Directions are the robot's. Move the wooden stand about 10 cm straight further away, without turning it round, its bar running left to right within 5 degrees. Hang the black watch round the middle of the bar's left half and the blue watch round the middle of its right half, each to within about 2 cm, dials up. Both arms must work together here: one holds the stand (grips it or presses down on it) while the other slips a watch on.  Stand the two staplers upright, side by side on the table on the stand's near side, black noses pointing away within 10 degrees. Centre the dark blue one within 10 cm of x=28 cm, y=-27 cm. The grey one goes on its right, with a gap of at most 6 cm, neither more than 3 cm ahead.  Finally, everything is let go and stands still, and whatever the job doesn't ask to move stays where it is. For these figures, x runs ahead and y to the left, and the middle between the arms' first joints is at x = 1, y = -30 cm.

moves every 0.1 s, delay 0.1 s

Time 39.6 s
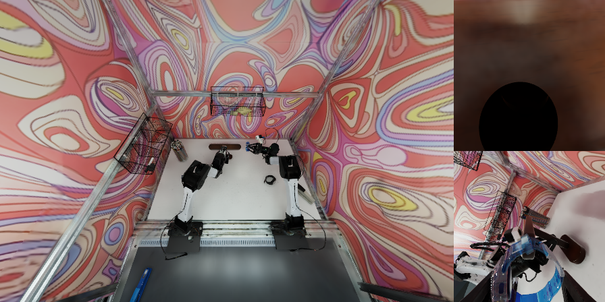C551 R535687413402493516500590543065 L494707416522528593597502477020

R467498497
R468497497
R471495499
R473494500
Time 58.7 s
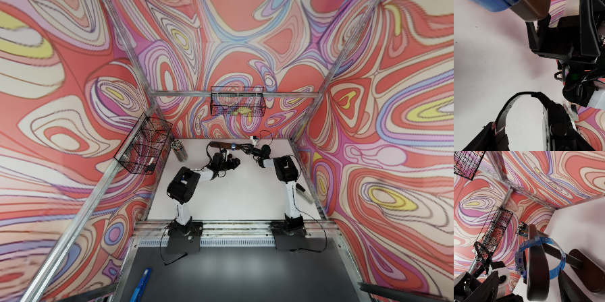C551 R520684413406490534507589546060 L514695383578539549555421475064

R493510498495499499500 L474465506504499484500
R494509499496500499500 L467465508504499483500
R494509499496500499500 L472469506504499486500
R494509499496500499500 L473468506505499487500
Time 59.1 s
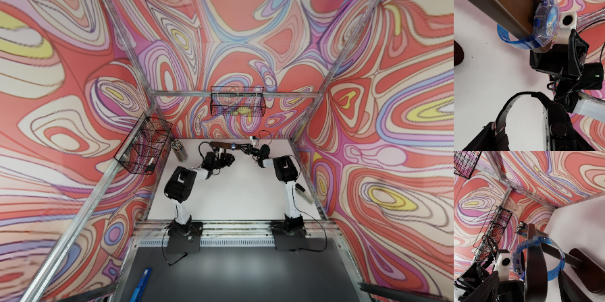C551 R519685413406490533507589545060 L505691388580529552546414479064

R494508498497500500500 L473470504505500487500
R496506498 L468471505504500486500
R499505499 L473476504504500489500
R501503500 L472478504504501490500
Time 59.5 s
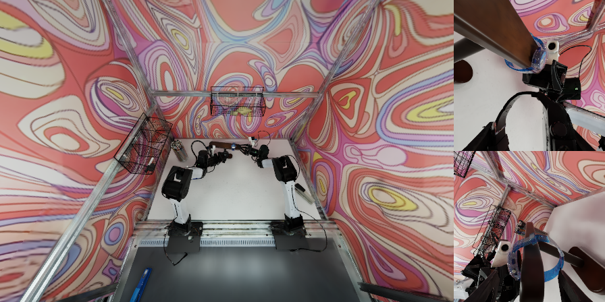C551 R518686413406491533507590543060 L495685393580519556536409479064

L473482504503502490500
L468483507502502490500
L474487506502501492500
L474483507503502492500
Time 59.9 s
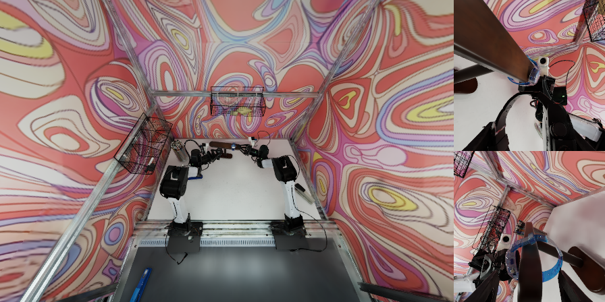C551 R518686413406491534507590543060 L484682396580511558528406479064

L473478508504503492500
L468476511505503492500
L473480509504502494500
L474482508504503495500
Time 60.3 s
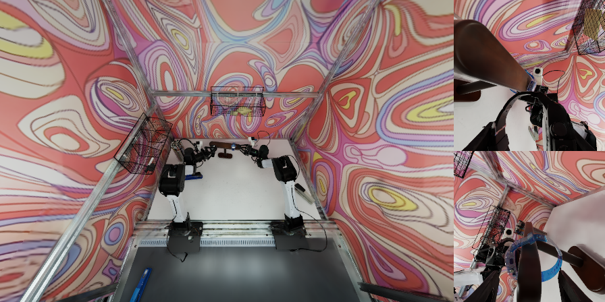C551 R518687413406492534507590542060 L473679401580505559521405479064

L474483507503505495500
L468483511503505495500
L474486507503503496500
L475495509502503497500
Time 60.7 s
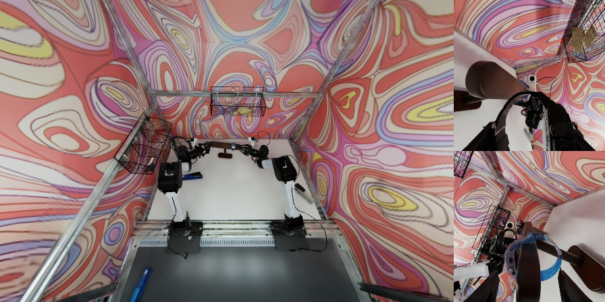C551 R518687413406492534507591542060 L463675406581500559516404477064

L480502510502505498500
L484504509502505499500
L488510507501503499500
L493510504
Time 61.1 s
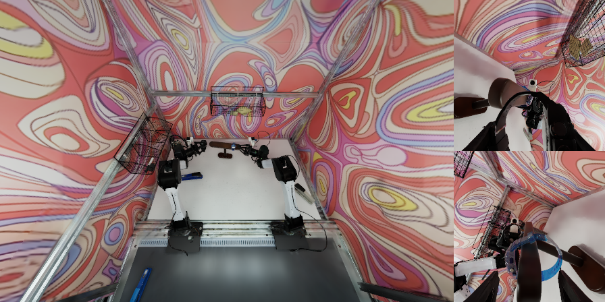C551 R518687413406491534507590542060 L456677410582498557513404477064

L497511505503502500500
L498510505503502500500
L498504503
L498501502
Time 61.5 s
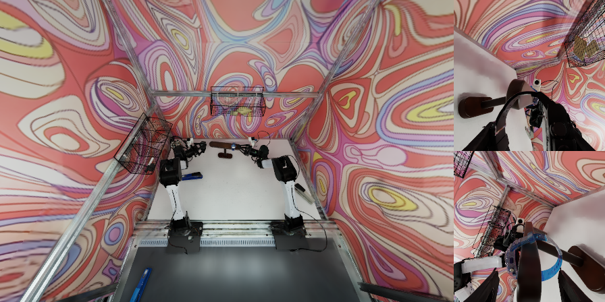C551 R518687413406491534507590542060 L455683412583497555512403478064

L498499502503500501500
L497501502
L497504503
L497506503
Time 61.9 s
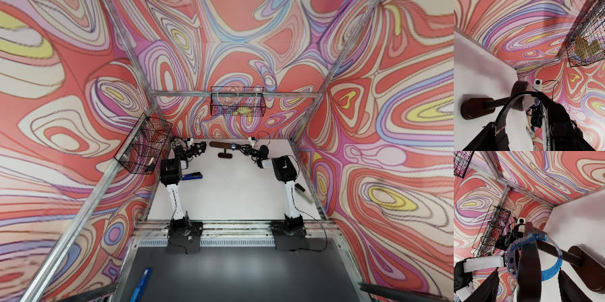C551 R518687413406491534507590542060 L455684413584497555512403477064

L497507503
L498503501
L498499500503500501500
L498496500504500501500
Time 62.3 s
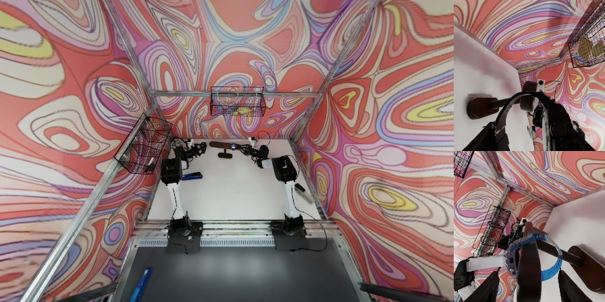C551 R518687413406491534507590542060 L455687414584498555512403478064

L498496500504500501500
L498496500503499501500
L498497499
L498498499
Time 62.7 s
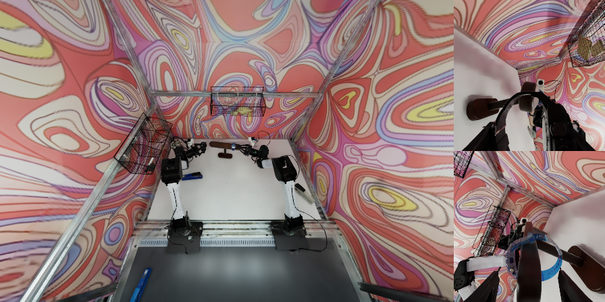C551 R518687413406491534507590542060 L455686414584497555512403477064

L498498499
L499498499
hold
hold
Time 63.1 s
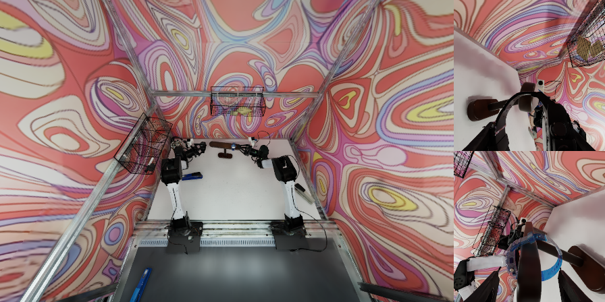C551 R518687413406491534507590542060 L454686414583497555512404476064

hold
R500500500500499499460
R500500500500499499460
R499500500500499500470 L501498499
